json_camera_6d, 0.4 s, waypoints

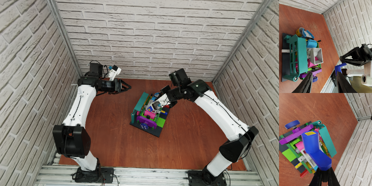R 98 39 754, -59 27 76, -47 -88 -6, 13. L -68 -25 760, 86 8 51, 51 -17 -84, 42. Camera 905, 4 -61 -79
{"right": {"position": [0.098, 0.039, 0.754], "rotation": [-0.650, 0.398, -0.647, -0.475, -0.878, -0.063], "gripper": 0.013}, "left": {"position": [-0.068, -0.025, 0.760], "rotation": [-0.021, -0.982, 0.188, 0.514, -0.171, -0.840], "gripper": 0.042}}

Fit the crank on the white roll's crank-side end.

{"right": {"position": [0.058, 0.001, 0.763], "rotation": [-0.710, 0.332, -0.620, -0.317, -0.938, -0.139], "gripper": 0.000}, "left": {"position": [-0.072, -0.001, 0.766], "rotation": [-0.094, -0.852, 0.516, 0.447, -0.499, -0.742], "gripper": 0.042}}
